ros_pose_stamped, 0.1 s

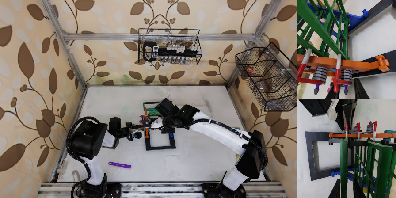R 276 0 191, 38 28 -88, 91 6 41, 19. L 326 110 60, 41 -85 -35, -71 -6 -70, 22. Camera -130 63 898, 63 0 -77, 0 -100 0
right_pose: {position: {x: 0.2763, y: 0.0004, z: 0.1915}, orientation: {x: 0.641, y: 0.728, z: 0.238, w: 0.053}}
right_gripper: {position: 0.0187}
left_pose: {position: {x: 0.3260, y: 0.1097, z: 0.0600}, orientation: {x: 0.454, y: -0.683, z: 0.567, w: 0.079}}
left_gripper: {position: 0.0225}

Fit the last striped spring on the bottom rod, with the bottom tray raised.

right_pose: {position: {x: 0.2709, y: -0.0050, z: 0.1953}, orientation: {x: 0.645, y: 0.728, z: 0.227, w: 0.052}}
right_gripper: {position: 0.0191}
left_pose: {position: {x: 0.3168, y: 0.1182, z: 0.0611}, orientation: {x: 0.448, y: -0.688, z: 0.564, w: 0.088}}
